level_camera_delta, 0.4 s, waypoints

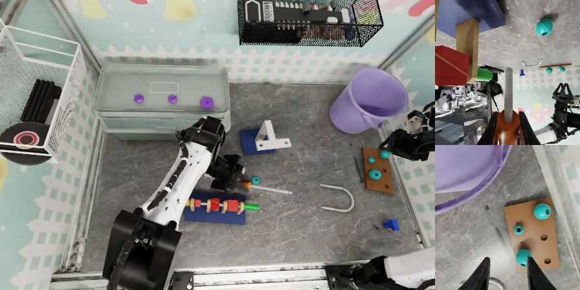R 621 626 277, 5 97 23, 92 5 -38, 40. L 122 605 142, 77 58 -28, 39 -7 92, 18. Camera 750, 6 91 40, 100 -7 0

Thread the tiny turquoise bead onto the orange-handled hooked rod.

R509541493489507498501 L500499502502500500482
